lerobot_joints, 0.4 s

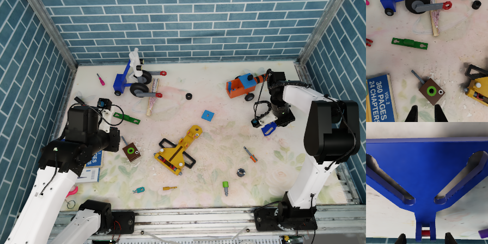R joints -1 112 76 -48 24 -104, 371 -376 37, 8 -40 -91, 98 21 -1, 40. L joints -10 50 50 -50 1 0, 246 255 194, 63 -13 -77, -19 -98 2, 19. Camera -100 31 833, 51 0 -86, -2 -100 -1
{"right_j1.pos": -0.7, "right_j2.pos": 112.3, "right_j3.pos": 75.6, "right_j4.pos": -48.0, "right_j5.pos": 24.1, "right_j6.pos": -104.1, "right_grip.pos": 44, "left_j1.pos": -10.3, "left_j2.pos": 50.0, "left_j3.pos": 50.1, "left_j4.pos": -49.5, "left_j5.pos": 0.9, "left_j6.pos": -0.5, "left_grip.pos": 21}

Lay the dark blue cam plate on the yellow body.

{"right_j1.pos": -1.2, "right_j2.pos": 112.7, "right_j3.pos": 73.1, "right_j4.pos": -44.3, "right_j5.pos": 24.5, "right_j6.pos": -104.6, "right_grip.pos": 44, "left_j1.pos": -10.3, "left_j2.pos": 50.0, "left_j3.pos": 50.1, "left_j4.pos": -49.7, "left_j5.pos": 0.9, "left_j6.pos": -0.5, "left_grip.pos": 20}
